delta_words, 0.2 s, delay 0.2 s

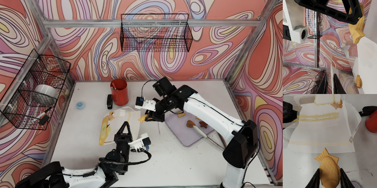R 24 676 416, -58 81 5, 9 0 100, 34. L -73 655 365, 7 -13 99, 7 99 12, 11. Camera 890, -1 77 64, 100 1 0

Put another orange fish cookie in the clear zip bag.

R left 12 up 11 near 9 tipnear 1 ccw 3 tipleft 3 close 34 L right 0 tipaway 0 close 11
